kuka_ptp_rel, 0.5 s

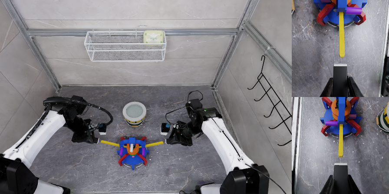R joints 10 77 66 -71 -31 -78, 226 -182 174, 3 53 -85, 100 -3 1, 21. L joints -14 85 75 -77 17 76, 241 196 164, -3 -29 -96, -100 2 2, 21. Camera -120 -51 885, 65 -1 -76, -2 -100 0

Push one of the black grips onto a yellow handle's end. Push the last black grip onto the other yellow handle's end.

R: GRIP(11.2)
L: PTP_REL {A1 -0.16, A2 0.17, A3 0.35, A4 -0.29, A5 -0.25, A6 0.18}
L: GRIP(10.3)
